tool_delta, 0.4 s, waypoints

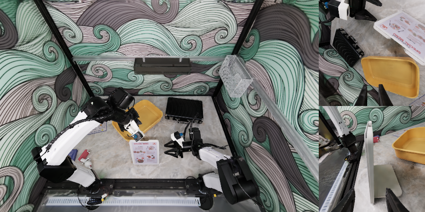R 41 744 299, -98 17 -5, 1 31 95, 46. L -106 558 353, 44 86 26, -74 51 -44, 15. Camera 888, 0 76 64, 100 0 0

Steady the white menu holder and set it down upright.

done
